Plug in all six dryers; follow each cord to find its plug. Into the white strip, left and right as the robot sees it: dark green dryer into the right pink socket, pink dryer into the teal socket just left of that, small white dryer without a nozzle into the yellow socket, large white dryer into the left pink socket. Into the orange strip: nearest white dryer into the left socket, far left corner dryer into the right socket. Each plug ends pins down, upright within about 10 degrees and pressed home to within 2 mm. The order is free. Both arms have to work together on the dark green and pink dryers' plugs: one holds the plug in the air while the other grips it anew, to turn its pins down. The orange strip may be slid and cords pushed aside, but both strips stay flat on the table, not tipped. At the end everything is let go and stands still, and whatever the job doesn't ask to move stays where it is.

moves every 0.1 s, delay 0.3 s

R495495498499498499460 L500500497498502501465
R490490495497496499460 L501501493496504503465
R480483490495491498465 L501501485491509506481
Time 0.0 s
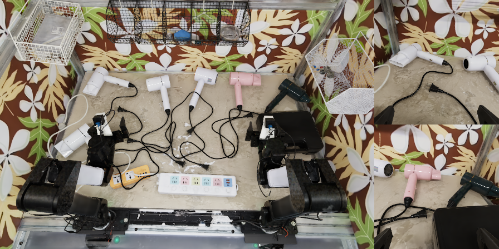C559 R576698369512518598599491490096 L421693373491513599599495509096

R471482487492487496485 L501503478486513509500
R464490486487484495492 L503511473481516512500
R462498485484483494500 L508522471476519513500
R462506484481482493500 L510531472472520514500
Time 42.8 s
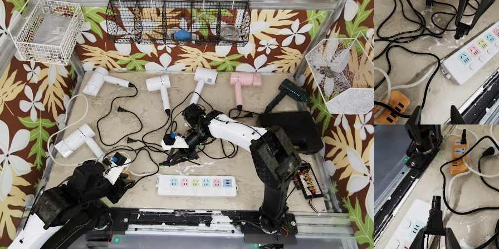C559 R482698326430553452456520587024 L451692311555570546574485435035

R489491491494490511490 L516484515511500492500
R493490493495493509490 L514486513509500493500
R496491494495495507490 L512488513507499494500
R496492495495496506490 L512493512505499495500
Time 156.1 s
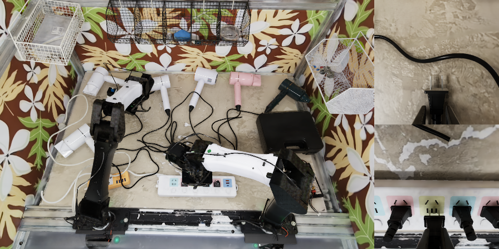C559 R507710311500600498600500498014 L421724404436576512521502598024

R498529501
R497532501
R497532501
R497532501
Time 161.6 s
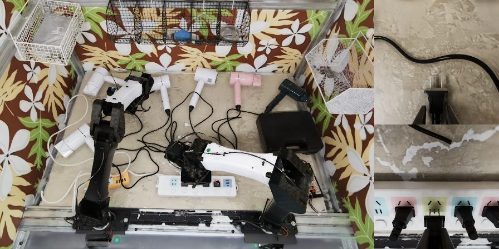C559 R506709311500600498600500497014 L421723404436576512521502598024

R500502499
R500502500
R499502500
R499502500
R499503500
R499504500
R499508500
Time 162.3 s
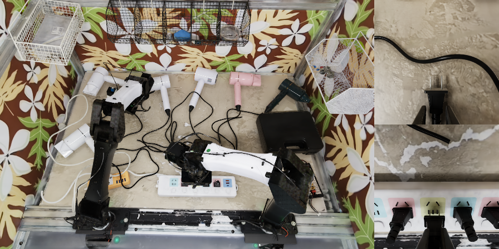C559 R507710311500600498600500497014 L421723404436576512521502598024

R499511500
R499515500
R499519500
R500519500
R500523500
R500527499
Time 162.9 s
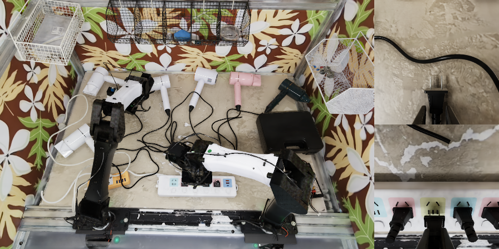C559 R507710311499600499600501497014 L421723404436576512521502598024

R499527499
R499529499
R499532500
R499532500
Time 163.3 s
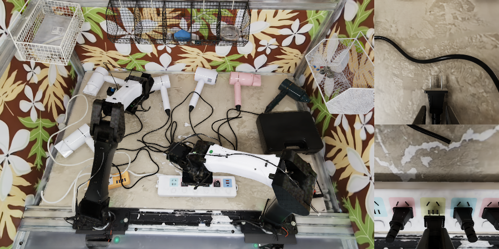C559 R507710311498600499600502497014 L421723404436576512521502598024

R499532500
R499527500499499497490
R499523500499499497490
R499520500499499497490
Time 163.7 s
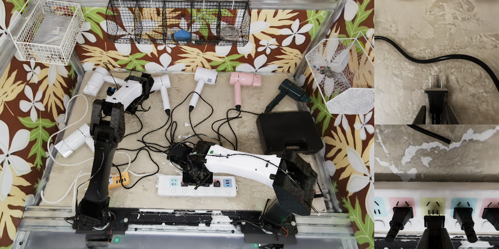C559 R507710311497600500600503497014 L421723404436576512521502598024

R499516500499499497490
R499516500499499497490
R499516500499499497490
R499516500499499497490
R499516500499499497490
R499516500499499497490
R499516500499499497490
R499516500499499497490
R499516500499499497490
R499516500499499497490
R499509500499499497490
R499502500499499497490
R499493500499499497490
R497484501
R497486500
R497492500
R500498498
R500499498
R500499498
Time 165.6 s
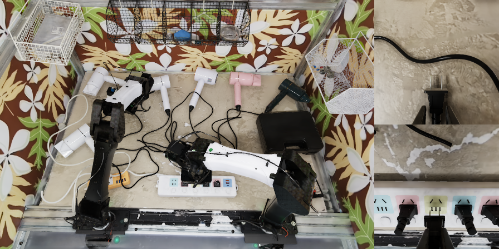C559 R506707312498600500600502496014 L421723404436576512521502598024

hold
hold
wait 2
R498499499
R498498500
